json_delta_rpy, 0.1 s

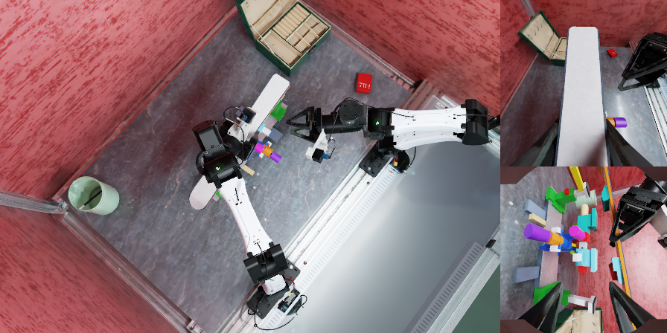R 273 -98 218, 74 61 -28, 31 7 95, 63. L 364 3 261, 8 -80 -59, -100 -10 -1, 53. Camera 149 255 1323, 13 -16 -98, -77 -64 0

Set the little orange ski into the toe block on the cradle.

{"right": {"grip": 0.71}, "left": {"position": {"x": 0.0, "y": -0.2, "z": 0.5}, "rotation": {"roll": 0.1, "pitch": -0.1, "yaw": 0.1}, "grip": 0.14}}
